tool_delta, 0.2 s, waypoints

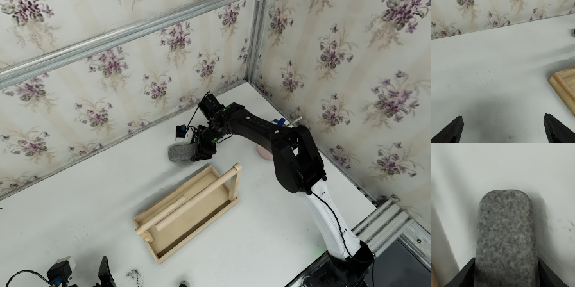R -81 735 428, -61 78 -12, -11 7 99, 65. L -323 656 44, -30 48 82, 94 4 33, 92. Camera 758, 0 85 53, 100 0 0

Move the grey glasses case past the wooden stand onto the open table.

R509480448495503499494 L497534491486500506499
